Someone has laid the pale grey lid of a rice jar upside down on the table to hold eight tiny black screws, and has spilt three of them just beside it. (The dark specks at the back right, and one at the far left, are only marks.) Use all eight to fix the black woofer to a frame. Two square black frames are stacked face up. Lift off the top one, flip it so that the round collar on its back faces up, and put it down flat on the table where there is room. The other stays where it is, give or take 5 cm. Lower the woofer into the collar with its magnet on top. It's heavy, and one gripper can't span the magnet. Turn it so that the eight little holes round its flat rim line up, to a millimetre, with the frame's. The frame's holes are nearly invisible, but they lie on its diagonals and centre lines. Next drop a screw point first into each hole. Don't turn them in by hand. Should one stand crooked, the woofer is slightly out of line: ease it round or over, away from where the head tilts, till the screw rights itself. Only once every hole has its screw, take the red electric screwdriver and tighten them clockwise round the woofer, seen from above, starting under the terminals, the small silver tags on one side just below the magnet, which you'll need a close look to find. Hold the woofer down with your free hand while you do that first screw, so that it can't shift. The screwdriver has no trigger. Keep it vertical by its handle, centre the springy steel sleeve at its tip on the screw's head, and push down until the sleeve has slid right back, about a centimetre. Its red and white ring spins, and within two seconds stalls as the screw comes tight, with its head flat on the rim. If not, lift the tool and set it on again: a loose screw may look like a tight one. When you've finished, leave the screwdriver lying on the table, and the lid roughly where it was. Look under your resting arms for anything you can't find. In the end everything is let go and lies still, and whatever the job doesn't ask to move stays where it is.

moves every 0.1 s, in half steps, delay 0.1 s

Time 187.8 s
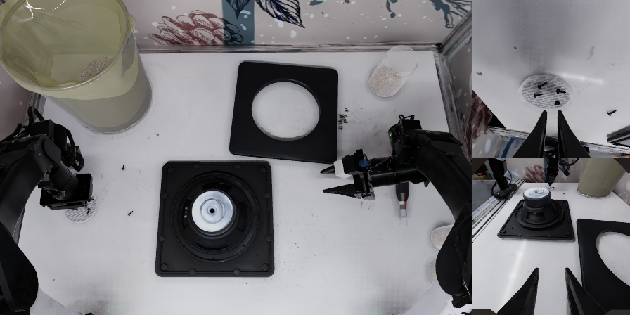C572 R544690297413548496495500600041 L402707288495597478599507508017

L514482506489556488500
L514486506492546488500
L515490505493536490500
L515490502496524493500
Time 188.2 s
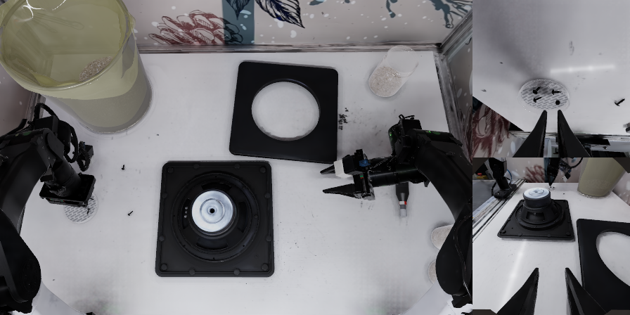C572 R544690297413548496495500600041 L402707288494596474599503487017

L517488504499514496500
L515484505500508497500
L515484505500506497500
L515484505
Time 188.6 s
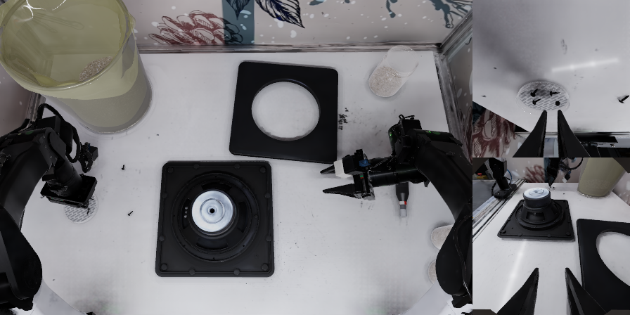C572 R544690297413548496495500600041 L402708288493596473598502481017

L515484505
L514486503
L508490500
L506494500
